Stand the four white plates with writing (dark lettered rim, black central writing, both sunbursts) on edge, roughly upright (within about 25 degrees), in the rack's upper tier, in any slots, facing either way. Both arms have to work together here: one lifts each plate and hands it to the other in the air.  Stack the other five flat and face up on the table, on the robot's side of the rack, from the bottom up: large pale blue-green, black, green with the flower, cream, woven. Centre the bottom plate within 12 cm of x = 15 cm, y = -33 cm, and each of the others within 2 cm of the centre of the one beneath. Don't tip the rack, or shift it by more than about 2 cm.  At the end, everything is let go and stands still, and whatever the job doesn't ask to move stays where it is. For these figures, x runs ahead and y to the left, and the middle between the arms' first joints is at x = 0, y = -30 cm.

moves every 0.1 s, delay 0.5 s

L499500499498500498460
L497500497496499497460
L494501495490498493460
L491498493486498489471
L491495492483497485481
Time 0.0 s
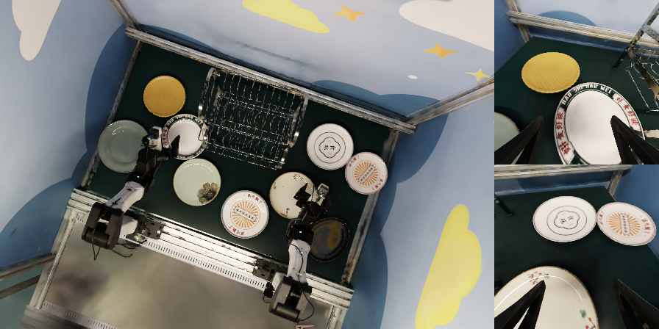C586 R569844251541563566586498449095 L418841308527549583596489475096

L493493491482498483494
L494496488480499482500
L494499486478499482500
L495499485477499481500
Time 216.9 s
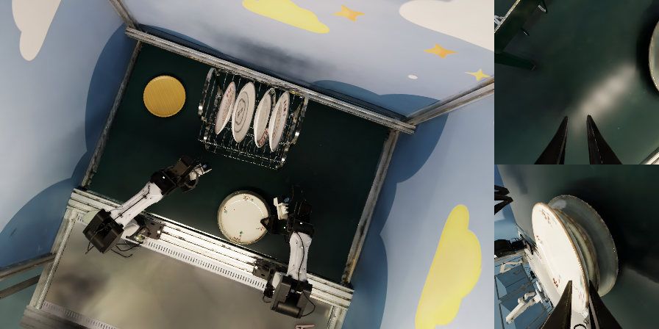C586 R514848219436576510575565489021 L443849267531594516542501409027

R523490497501499490500 L462494529517500511500
R523486496501498490500 L462494530518500511500
R521483493500497491500 L462493532518500511500
R520482492500497491500 L463493531518500511500
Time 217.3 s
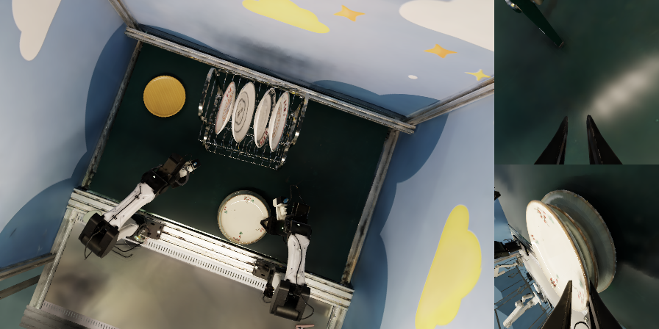C586 R515848217438578508577563486021 L430851274519594528542518411027

R518486491500497492500 L470489538519501512500
R516490489498497492500 L476486544520501513500
R514496489498497492500 L484486541517501511500
R512500491498497492500 L494488543515500512500
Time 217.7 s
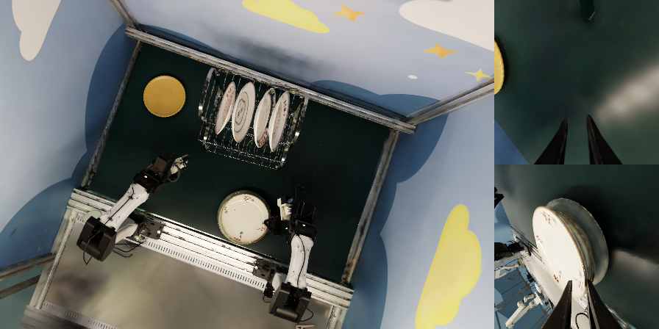C586 R519841219439578510577562485021 L418852280508591540540534415027

R511505491499497491500 L503486547514500512500
R510506493499497491500 L510481554516500512500
R511507495500498491500 L517478558518499511500
R511507495500498491500 L519479556518498511500
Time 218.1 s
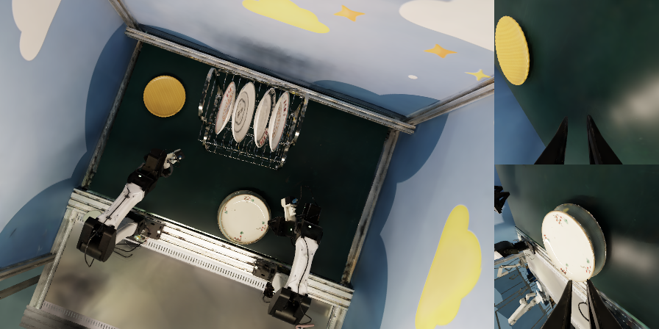C586 R522835219438578511577563486021 L410851290498585553535550421027

R511507495500498491500 L518482551516498510500
R511507495500498491500 L512483540514497508500
R511507496500498491500 L508485535512497507500
R512507496500498491500 L506488530511497506500
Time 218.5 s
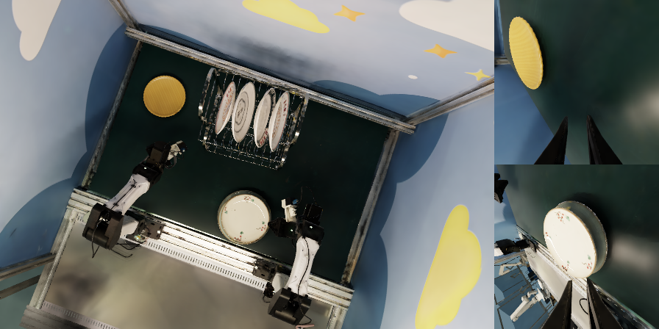C586 R521834218438578510576563486021 L411851301488579560527561426027

R512507496500498491500 L506491529509498505500
R512507496500498490500 L506491525508498504500
R511507496500498490500 L506490523508499503500
R511507496500498490500 L506489521508499502500
